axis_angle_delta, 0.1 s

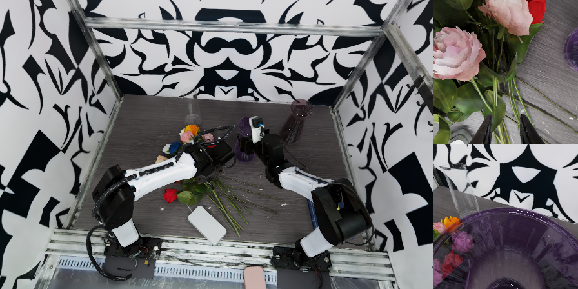R 427 -96 172, 86 42 -29, 44 -90 1, 74. L 265 41 113, 33 -4 -94, 38 -91 17, 28. Camera -121 -2 928, 54 3 -84, 6 -100 1

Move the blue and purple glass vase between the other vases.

right position: -0.1 0.1 -0.9; rotation: 0.61 -0.79 0.00 0.6; gripper: 3.3
left gripper: 2.7
